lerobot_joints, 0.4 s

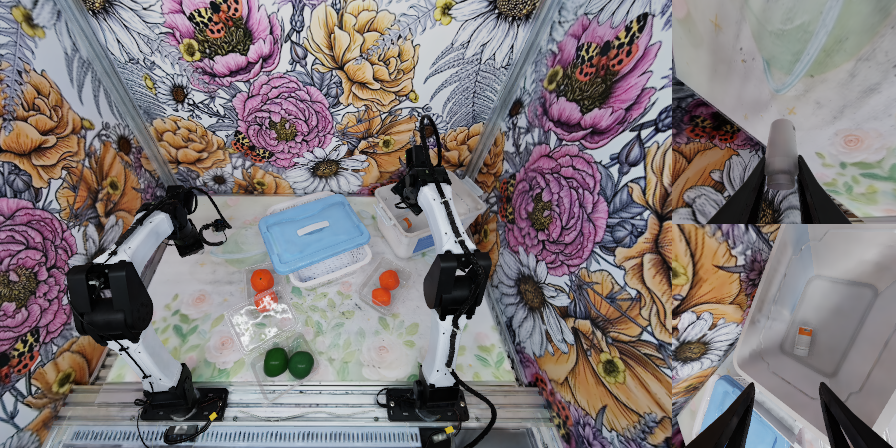R joints 3 118 120 -57 8 49, 521 -300 226, 57 -11 -81, -64 -68 -36, 64. L joints 6 104 87 -56 -10 64, 399 371 130, 27 20 -94, -79 -51 -33, 31. Camera -123 -68 867, 64 -1 -76, 0 -100 1
{"right_j1.pos": 3.1, "right_j2.pos": 118.2, "right_j3.pos": 119.8, "right_j4.pos": -57.3, "right_j5.pos": 7.5, "right_j6.pos": 48.7, "right_grip.pos": 69, "left_j1.pos": 5.7, "left_j2.pos": 104.3, "left_j3.pos": 86.5, "left_j4.pos": -56.0, "left_j5.pos": -9.9, "left_j6.pos": 63.9, "left_grip.pos": 33}

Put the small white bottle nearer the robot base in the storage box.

{"right_j1.pos": 6.8, "right_j2.pos": 108.5, "right_j3.pos": 109.9, "right_j4.pos": -52.1, "right_j5.pos": -1.2, "right_j6.pos": 52.2, "right_grip.pos": 69, "left_j1.pos": -11.8, "left_j2.pos": 89.1, "left_j3.pos": 76.0, "left_j4.pos": -36.2, "left_j5.pos": -8.9, "left_j6.pos": 18.1, "left_grip.pos": 21}
